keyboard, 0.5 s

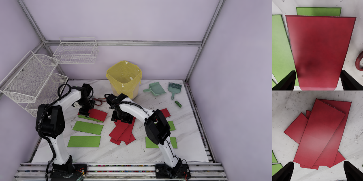R -81 815 388, 1 100 0, 98 -1 -17, 88. L -335 848 479, 0 100 -1, 22 1 97, 73. Camera 905, 1 78 63, 100 -1 0

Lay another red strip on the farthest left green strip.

R> a4 f29 w13 e16 l2 L> x5
